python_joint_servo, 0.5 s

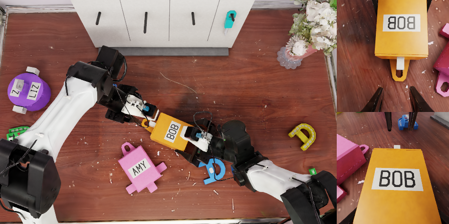R joints 29 100 27 38 -35 -23, 283 -55 33, 34 81 -49, 92 -39 -1, 82. L joints -21 121 95 -62 32 92, 351 77 74, -17 -51 -84, -92 38 -4, 36. Camera 159 2 859, 24 -1 -97, -2 -100 1
right.servo_j([0.498, 1.746, 0.466, 0.655, -0.606, -0.395])
right.gripper.move(0.082)
left.servo_j([-0.359, 2.112, 1.661, -1.083, 0.561, 1.607])
left.gripper.move(0.036)

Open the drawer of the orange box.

right.servo_j([0.497, 1.759, 0.464, 0.670, -0.619, -0.389])
right.gripper.move(0.042)
left.servo_j([-0.364, 2.122, 1.649, -1.124, 0.602, 1.619])
